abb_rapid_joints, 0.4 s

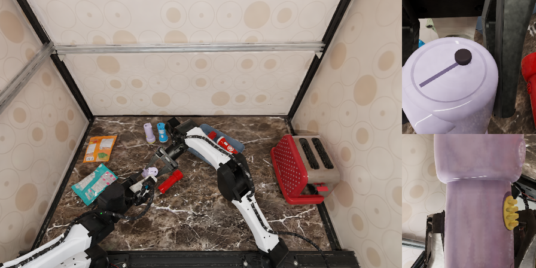R joints 41 141 134 -76 -68 57, 283 125 180, -55 75 -37, -47 -64 -61, 40. L joints -36 48 14 15 -10 38, 270 153 146, 86 -39 -34, -51 -60 -62, 63. Camera -125 -51 885, 64 -1 -77, -2 -100 0
T_ROB_R: MoveAbsJ [40.8,140.6,134.1,-76.3,-68.2,57.1], vmax, fine, tool0;
T_ROB_R: g_MoveTo 40.4;
T_ROB_L: MoveAbsJ [-35.8,48.5,13.8,14.8,-9.8,37.6], vmax, fine, tool0;
T_ROB_L: g_MoveTo 63.1;

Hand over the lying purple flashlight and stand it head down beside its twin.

T_ROB_R: MoveAbsJ [40.8,140.6,134.1,-76.3,-68.1,57.1], vmax, fine, tool0;
T_ROB_R: g_MoveTo 22.1;
T_ROB_L: MoveAbsJ [-33.9,58.0,14.1,29.2,-7.2,36.6], vmax, fine, tool0;
T_ROB_L: g_MoveTo 63.8;
